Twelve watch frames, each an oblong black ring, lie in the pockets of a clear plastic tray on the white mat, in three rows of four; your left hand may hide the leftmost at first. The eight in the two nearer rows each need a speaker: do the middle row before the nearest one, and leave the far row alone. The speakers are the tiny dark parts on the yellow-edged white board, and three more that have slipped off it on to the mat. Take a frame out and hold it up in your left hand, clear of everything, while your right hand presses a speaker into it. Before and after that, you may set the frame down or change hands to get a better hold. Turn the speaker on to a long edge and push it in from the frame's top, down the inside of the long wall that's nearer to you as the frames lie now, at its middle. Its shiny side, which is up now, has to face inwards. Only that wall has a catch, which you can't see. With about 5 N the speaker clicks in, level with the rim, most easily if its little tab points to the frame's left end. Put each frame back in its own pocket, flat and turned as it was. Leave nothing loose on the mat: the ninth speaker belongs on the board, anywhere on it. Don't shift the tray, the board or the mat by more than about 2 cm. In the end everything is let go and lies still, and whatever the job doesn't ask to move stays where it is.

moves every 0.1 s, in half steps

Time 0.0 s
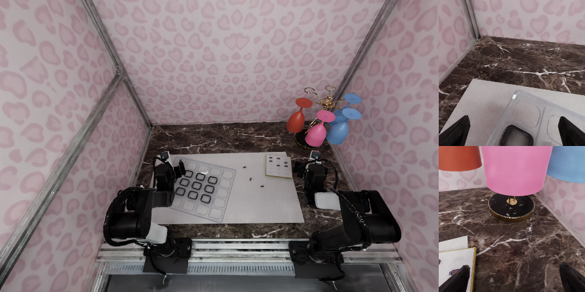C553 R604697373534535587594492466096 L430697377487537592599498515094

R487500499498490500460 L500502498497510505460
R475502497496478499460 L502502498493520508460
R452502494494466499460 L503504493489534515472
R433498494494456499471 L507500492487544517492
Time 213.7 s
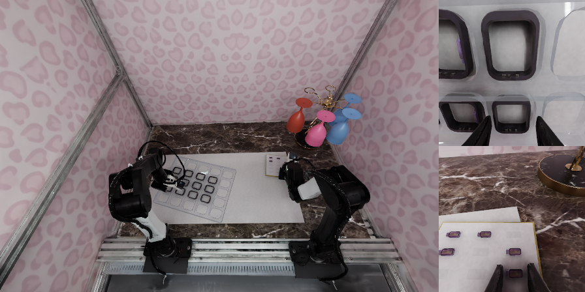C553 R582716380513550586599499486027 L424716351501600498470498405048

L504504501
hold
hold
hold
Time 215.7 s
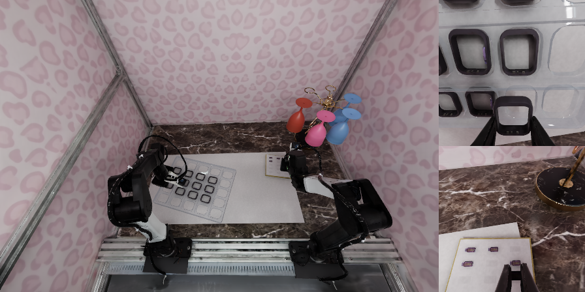C553 R581700383512558580599500485012 L429708352500600499468499405037

R489484459449496511490 L586458492502494500490
R490498445449496511490 L584474491502490500490
R490500441451496510490 L585478495504488499490
R486488444455498511490 L584480499506486499490
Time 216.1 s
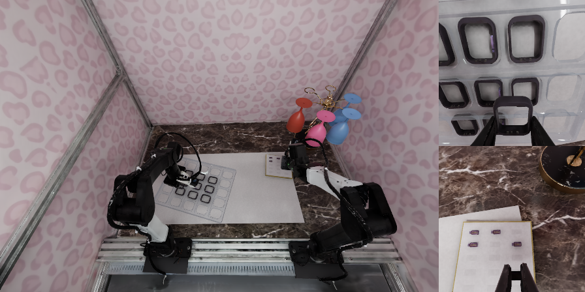C553 R580700378510575565599500485012 L444706350499600496467496406037

R483478448460498513490 L584480501506486499490
R481476449462498514490 L584480503508486498490
R481478447462498514490 L585484505505486497490
R481482447462498514490 L584488503504486497490
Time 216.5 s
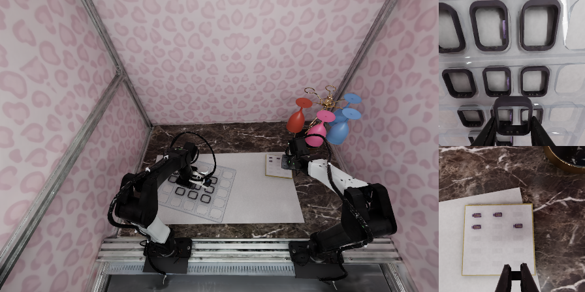C553 R578698372507586551599502484012 L458705349499600498468497405037

R480484445462498512490 L584492503504488497490
R480486445460496513490 L586490502504488497490
R478492443458496513490 L587490504504488497490
R476494442458496513490 L587490506504488497490
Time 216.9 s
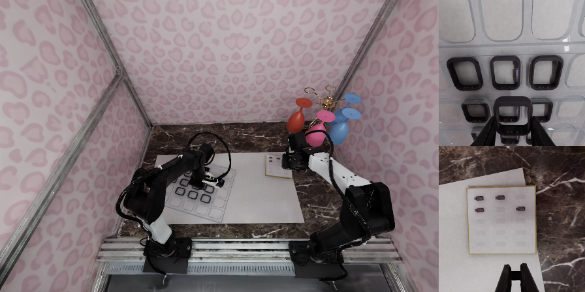C553 R576696367503593537599503484012 L472706348498600497469497405037

R475492440458498513490 L589490504504488497490
R475490438458498513490 L586490502504488497490
R475488440458498513490 L588490502504488497490
R477488441458496513490 L588490502504488497490
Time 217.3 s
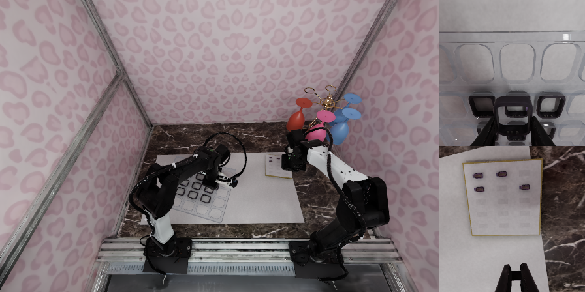C553 R574696362499598521598504483012 L487706347498600497471497404037

R478486443458496513490 L588490502502488498490
R481486447460498513490 L588490500501488496490
R483486450462498512490 L588490500501490496490
R486486454466498511490 L585492498501490496490
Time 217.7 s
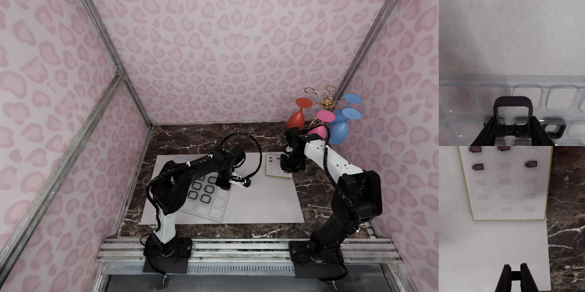C553 R572696358496600506598505483012 L501707347498600498473497404037

R490486461473498510490 L589492498501490496490
R491484467481498508490 L589494498499490496490
R492484473487498507490 L589494498499492496490
R492484479489498506490 L583502497500492498490
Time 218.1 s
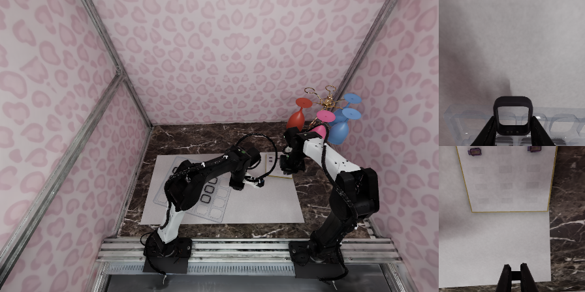C553 R571696356494600500598505483012 L516708347498600498474498403037

R492484483491498508490 L572506493498492498490
R493484485493498508490 L560508494498492498490
R495488485493498506490 L536502497497492496490
R498492488495498503490 L522508499499494496507
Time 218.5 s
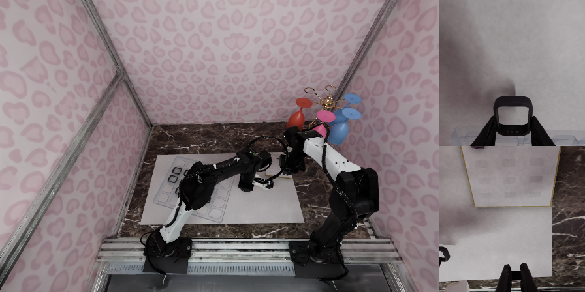C553 R570695354492600497598507483012 L524711346497600498476497403037

R501494494 L514512499499494496500
R502496498 L515518501499496494500
L517522503499498494500
L517518503501498494500
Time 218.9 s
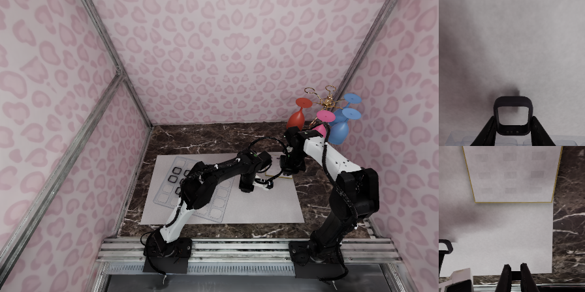C553 R570694353491600495598508484012 L525713346496600497478496403037

L515518501501498494500
L514518499501498494500
L512520499501500494500
L513520501501500494500
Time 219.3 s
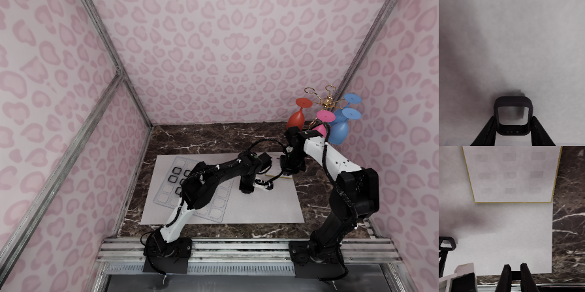C553 R570694353491600495598508484012 L525716346496600497478496402037

L511514502501500494500
L513508503501500494500
L511504502501500494500
L511502502499500494500
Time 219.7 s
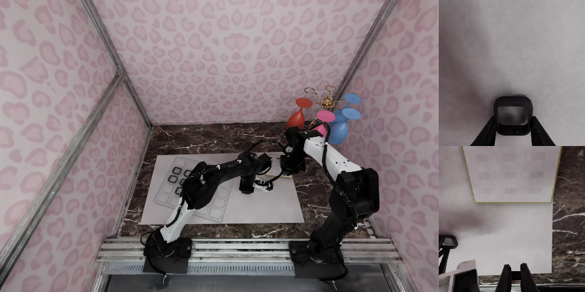C553 R570694354491600495598508484012 L525717346496600497478497402037

L511502502
L511502502
L511500502
L509498502
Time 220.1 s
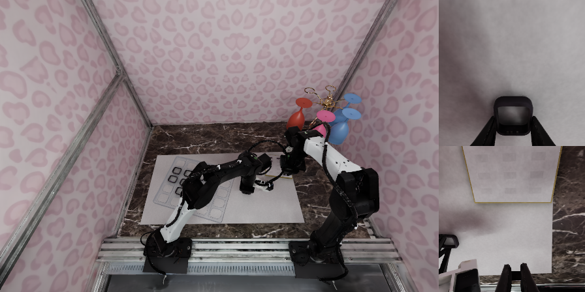C553 R570694354491600495598508484012 L526717346497600497478496402037

L507498503
L502498502
hold
hold
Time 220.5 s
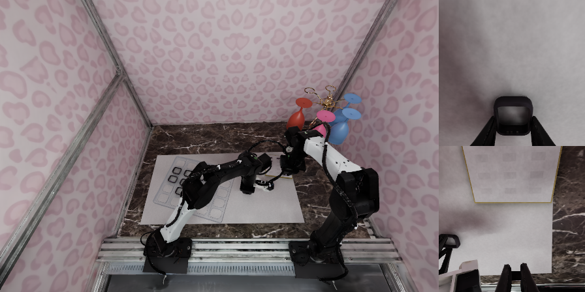C553 R570694354491600495598508484012 L526717346499600497478496402037

hold
hold
L500498500502500500514
L500498500502500500510
L500498500502500500505
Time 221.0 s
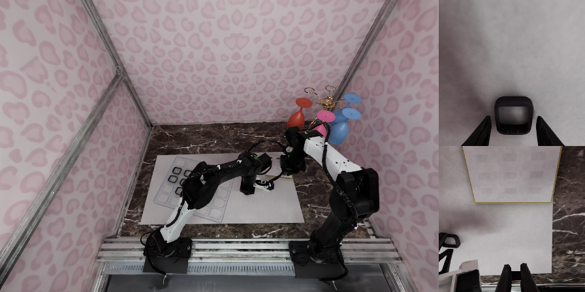C553 R570694354491600495598508484012 L527717346499600497478497402048

hold
hold
hold
L498496500
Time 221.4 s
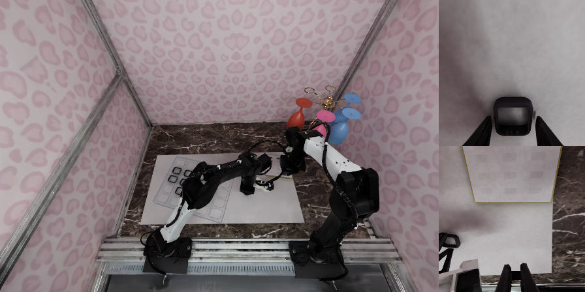C553 R570694354491600495598508484012 L526718346499600497478496402047

L498486502500500500510
L498476502500500500510
L500472502505490493525
L503468504509482486519
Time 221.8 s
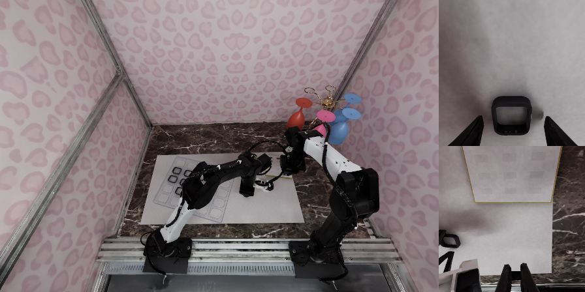C553 R570694354491600495598508484012 L526718345499600496480496402070

L505466503515472476510
L510460508520464467500
L520458516523458463500
L527460521526456458500
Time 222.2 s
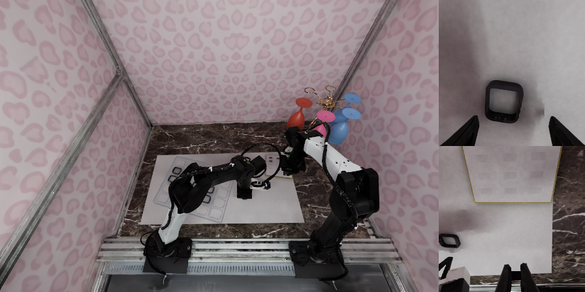C553 R570694354491600495598508484012 L523716343508600503495503400075

L530462524526454458500
L528464525526454458500
L532460526528454457500
L534458526527454455500
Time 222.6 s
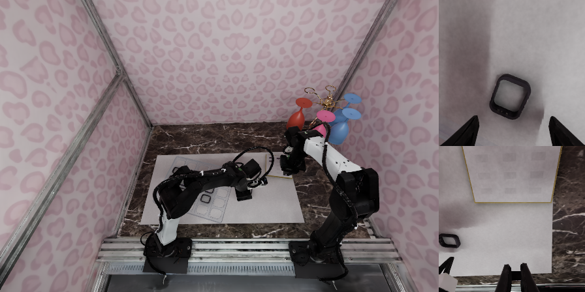C553 R570694354491600495598508484012 L523715343520597515517512402075

L534456524529454455500
L532454526529452455500
L532452528529452455500
L532450528529452453500
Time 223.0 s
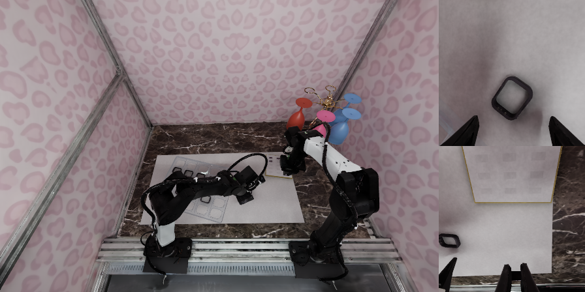C553 R570694354491600495598508484012 L523713343530591530538517409075

L532452526529450453500
L530452524529450453500
L532454524531450453500
L530456524531450453500
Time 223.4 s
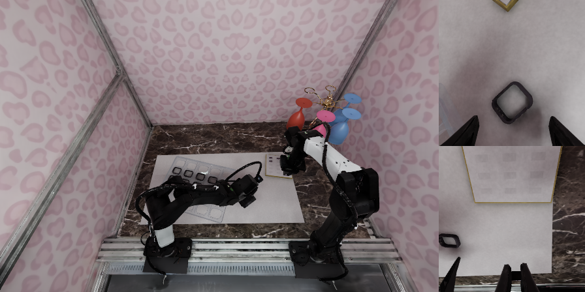C553 R570694354491600495598508484012 L524713342534583543556519419075

L528456525531448451500
L525456523531448451500
L522456526531448451500
L519462525531448451500
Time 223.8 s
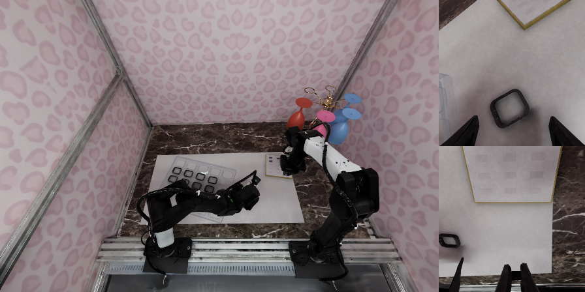C553 R570694354491600495598508484012 L527711342537570562576516437075

L514470526529446453500
L507480525527446455500
L503482524527446455500
L499480523527446455500
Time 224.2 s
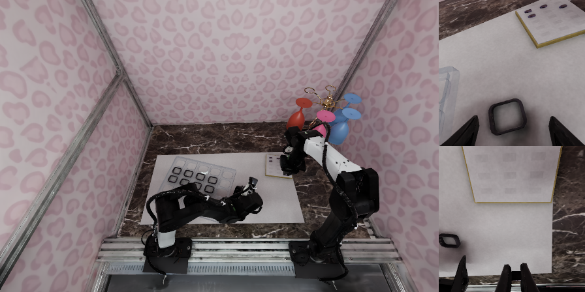C553 R570694354491600495598508484012 L528711343532556576589508456075

L498478521526450458500
L496478519524454460500
L493490516519466474500
L495502513513476485500
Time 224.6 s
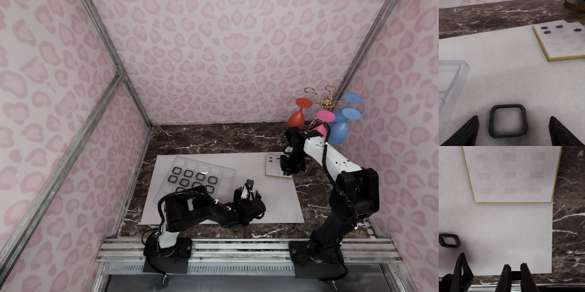C553 R570694354491600495598508484012 L528712343526547585596500471075

L496500511510484490500
L498504509507490494500
L502504508505492497500
L499508506506494499500
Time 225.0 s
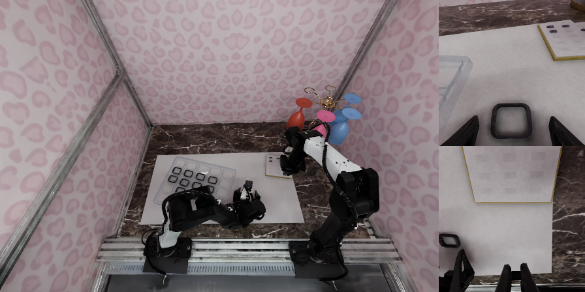C553 R570694354491600495598508484012 L527714344523546586597500475075

L499512506504494501500
L499510506504494501500
L499506506506494499500
L499506506506494499500
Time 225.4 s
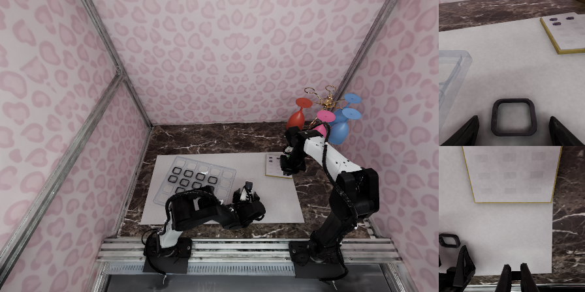C553 R570694354491600495598508484012 L526717344522547586597502475075

L499506506506494499500
L499502506506494499500
L501498506506494499500
L501496506506494499500
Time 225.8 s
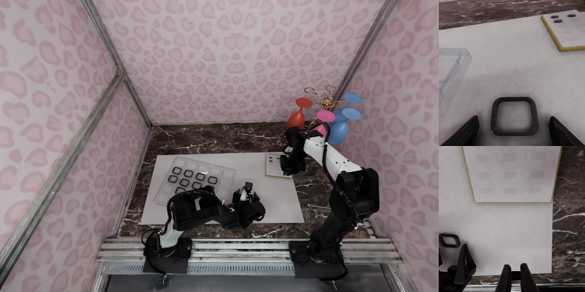C553 R570694354491600495598508484012 L526718344521547586597502475075

L501496506506494499500
L501496506505494497500
L501496506505494497500
L503496505504496497500
L503496504
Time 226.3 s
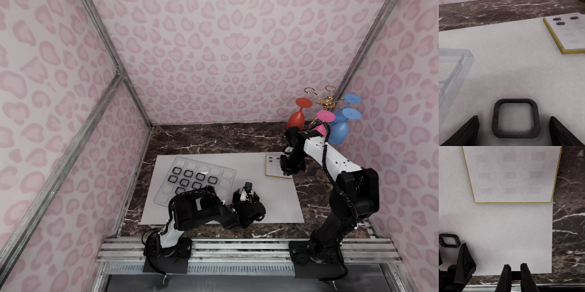C553 R570694354491600495598508484012 L526718344520546587597502477075

L502496502
L502496502
L502496502
L502498502
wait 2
L502498500500500500460
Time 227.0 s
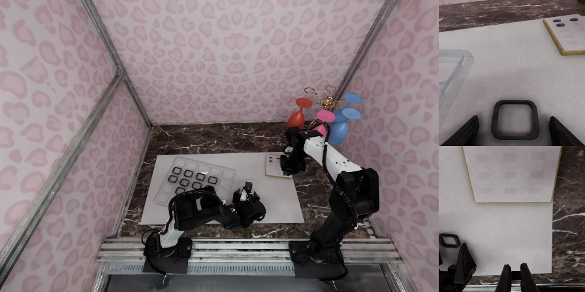C553 R570694354491600495598508484012 L526717345520545587597502477066

L502500500500500500460
L500500500500500500460
L498502498500500502460
L498502498500500502460
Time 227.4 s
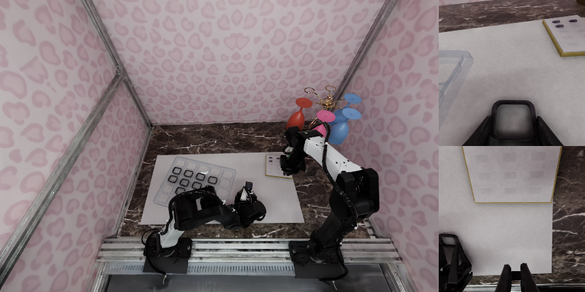C553 R570694354491600495598508484012 L526717345520545587597501477047

L498502498500500502460
L498478498
L500456498
L501430514510500500490
L507404531520500498490
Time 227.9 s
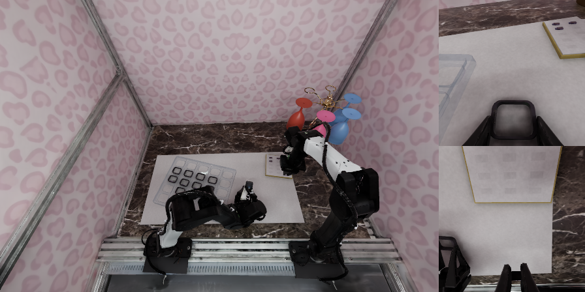C553 R570694354491600496598508484012 L526714345519544588597503477047

L507414531522500497490
R485498505 L509422551530498498490
R472494512 L509428572538498498490
R468494513 L508436570536498497490
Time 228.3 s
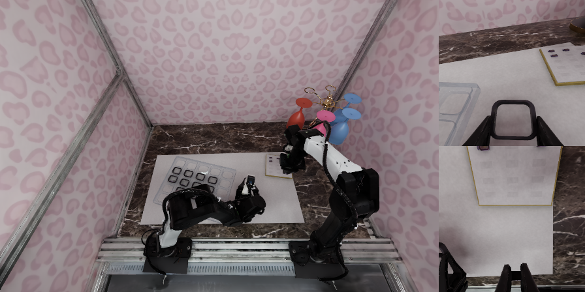C553 R569692356491600499598509484012 L527705352519532593597506478047

R448496515498500500490 L510450569536498498490
R431504514494500501490 L516450564540500498490
R433510514490500500490 L518450557538502496490
R430510515490502500490 L512452549536502495490
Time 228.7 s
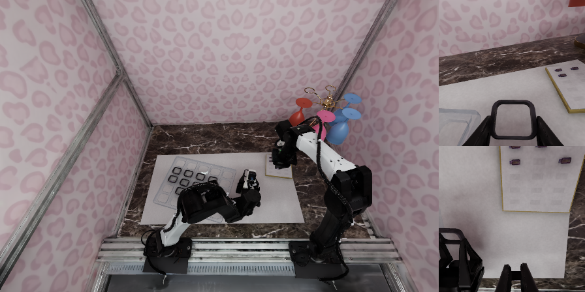C553 R559688360489599503598511486012 L528703361517517597597511480047

R428508515487504499490 L510450537534502495490
R417506515489504498490 L513450532531504493490
R438512507489502498490 L509460523523504495490
R442514504487502499490 L505466515516504497490
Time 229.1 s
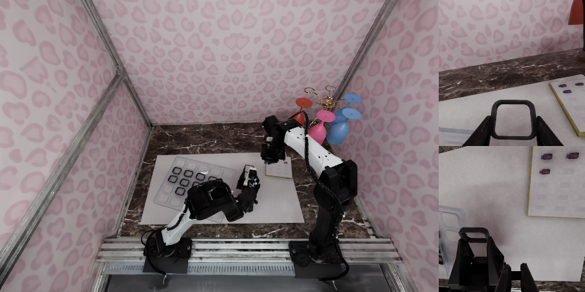C553 R548686365488599504598512486012 L529700365517505598598512483047

R440514504487504497490 L506472509511504496490
R431512512487502499490 L508478507507504496490
R424524506487500499490 L507486505506504499490
R432532498487502497490 L505490505504506499490
